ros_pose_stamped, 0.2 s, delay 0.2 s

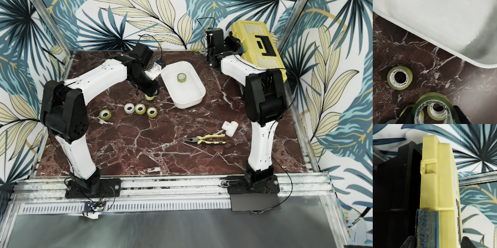R 550 -269 206, 73 -59 -33, 4 -46 89, 45. L 381 82 120, 27 -27 -93, -67 -75 2, 41. Camera -174 -34 842, 47 -2 -88, -3 -100 1
right_pose: {position: {x: 0.5499, y: -0.2694, z: 0.2055}, orientation: {x: 0.786, y: 0.222, z: 0.332, w: 0.471}}
right_gripper: {position: 0.0452}
left_pose: {position: {x: 0.3807, y: 0.0822, z: 0.1205}, orientation: {x: 0.917, y: -0.348, z: 0.176, w: 0.078}}
left_gripper: {position: 0.0406}

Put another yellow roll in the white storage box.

right_pose: {position: {x: 0.5490, y: -0.2709, z: 0.2024}, orientation: {x: 0.787, y: 0.231, z: 0.326, w: 0.469}}
right_gripper: {position: 0.0444}
left_pose: {position: {x: 0.4041, y: 0.0357, z: 0.1284}, orientation: {x: 0.891, y: -0.415, z: 0.153, w: 0.100}}
left_gripper: {position: 0.0289}
